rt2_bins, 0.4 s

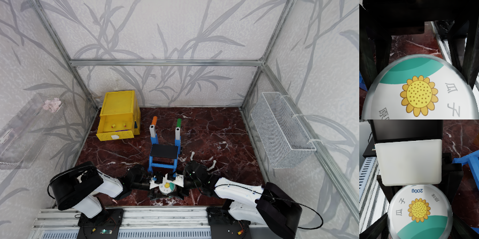R 121 -25 92, 3 83 -55, 100 -6 -4, 79. L 123 -4 58, -3 -92 -40, -100 4 -1, 79. Camera -119 -61 903, 63 -1 -77, -1 -100 1

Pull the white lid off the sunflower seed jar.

0 129 132 131 136 127 130 50 127 131 121 134 132 130 53
